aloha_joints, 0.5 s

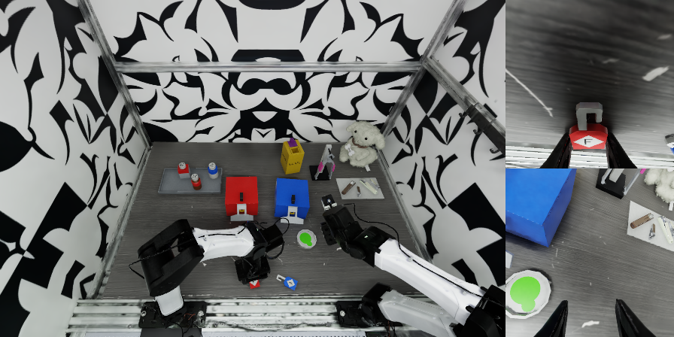R joints 35 59 36 -34 28 8, 257 -219 117, 67 -10 -74, 21 -92 32, 44. L joints -59 100 56 -49 14 -74, 97 56 14, -25 -7 -97, 24 -97 0, 31. Camera -128 72 892, 63 -1 -78, -1 -100 1
[-1.032, 1.738, 0.978, -0.851, 0.241, -1.291, 0.35, 0.605, 1.038, 0.635, -0.599, 0.485, 0.143, 0.49]

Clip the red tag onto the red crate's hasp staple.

[-1.074, 1.584, 1.032, -0.959, -0.019, -1.305, 0.30, 0.605, 1.038, 0.635, -0.600, 0.486, 0.143, 0.49]
